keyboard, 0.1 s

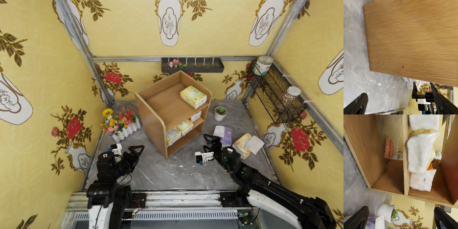R 183 713 385, -46 27 85, -11 -96 25, 88. L -166 671 298, 49 44 75, 40 -88 26, 89. Camera 902, -1 77 63, 100 1 0

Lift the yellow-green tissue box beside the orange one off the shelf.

R> a5 r2 w1 i1 q1 L> d5 s5 k1 l2
